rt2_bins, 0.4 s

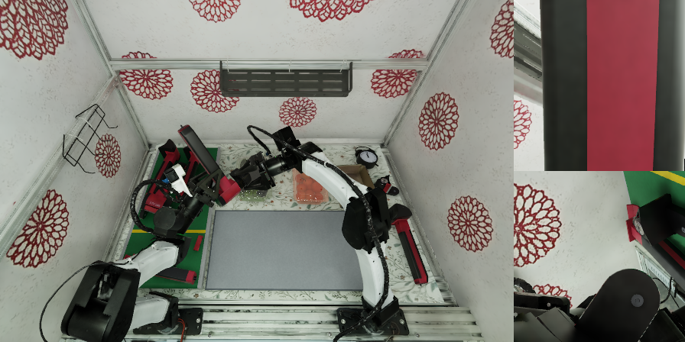R 362 81 241, -22 91 -35, -30 -41 -86, 57. L 329 160 319, 74 -55 39, -66 -51 54, 35. Camera -133 32 892, 63 1 -77, 0 -100 -1

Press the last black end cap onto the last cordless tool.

0 126 131 128 127 127 128 211 128 128 128 128 128 128 255
